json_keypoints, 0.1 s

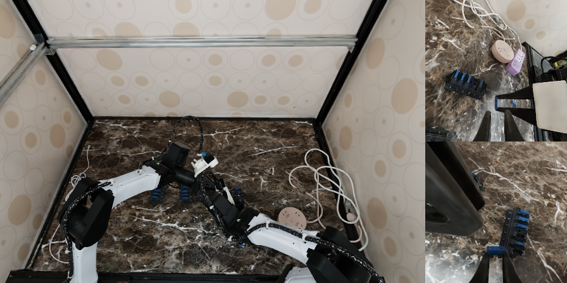R 269 -127 92, 67 2 -74, 23 -96 18, 16. L 309 -87 137, -18 -88 -44, -82 -11 56, 15. Camera -100 -74 929, 62 -1 -79, -2 -100 -1
{"right": {"points": [188.5, -130.0, 180.5, 265.3, -110.2, 88.6, 273.6, -144.5, 95.2]}, "left": {"points": [330.3, 18.8, 189.7, 294.4, -88.7, 146.7, 322.7, -84.8, 127.2]}}

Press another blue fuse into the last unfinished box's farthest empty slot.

{"right": {"points": [189.3, -127.4, 196.5, 275.2, -106.7, 114.0, 281.0, -135.4, 118.1]}, "left": {"points": [329.9, 16.9, 190.7, 292.9, -90.6, 148.4, 322.2, -86.9, 128.3]}}
